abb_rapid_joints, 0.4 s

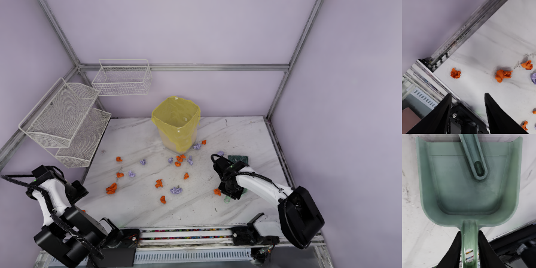R joints 33 76 44 -59 5 64, 170 -209 68, 4 -8 -100, -51 -86 5, 25. L joints 50 66 50 -62 0 1, 141 470 120, 13 15 -98, 74 -67 0, 51. Camera -130 -48 897, 63 -3 -78, -3 -100 2
T_ROB_R: MoveAbsJ [32.8,75.8,44.2,-59.3,4.5,63.5], vmax, fine, tool0;
T_ROB_R: g_MoveTo 24.6;
T_ROB_L: MoveAbsJ [49.7,66.3,49.7,-62.0,-0.4,0.9], vmax, fine, tool0;
T_ROB_L: g_MoveTo 51.5;

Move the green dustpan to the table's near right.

T_ROB_R: MoveAbsJ [29.3,71.4,37.4,-51.0,7.5,59.5], vmax, fine, tool0;
T_ROB_R: g_MoveTo 13.7;
T_ROB_L: g_MoveTo 52.1;
